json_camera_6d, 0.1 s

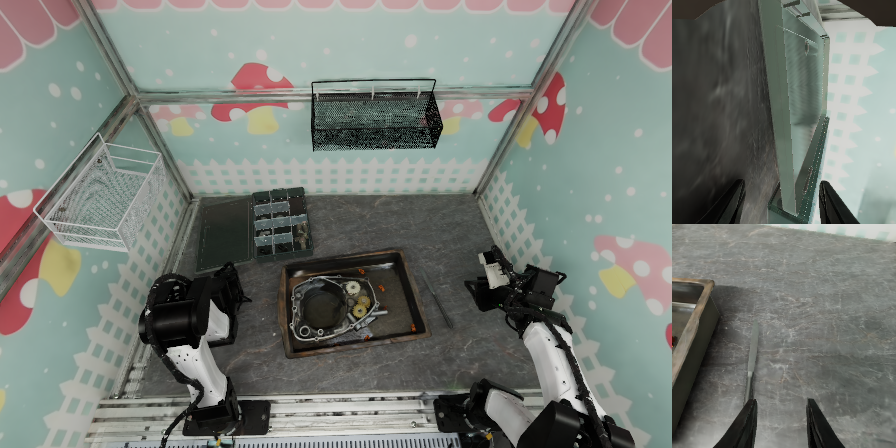R 382 161 828, -23 -18 96, 96 -20 20, 34. L -331 154 957, -17 -49 85, -6 -86 -51, 51. Camera 886, 1 -62 -79
{"right": {"position": [0.382, 0.161, 0.828], "rotation": [-0.157, -0.964, -0.216, 0.960, -0.200, 0.196], "gripper": 0.034}, "left": {"position": [-0.331, 0.154, 0.957], "rotation": [-0.983, 0.138, -0.117, -0.060, -0.861, -0.505], "gripper": 0.051}}

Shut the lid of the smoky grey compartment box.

{"right": {"position": [0.382, 0.161, 0.828], "rotation": [-0.157, -0.964, -0.216, 0.960, -0.200, 0.196], "gripper": 0.035}, "left": {"position": [-0.333, 0.145, 0.969], "rotation": [-0.983, 0.138, -0.121, -0.052, -0.842, -0.538], "gripper": 0.052}}
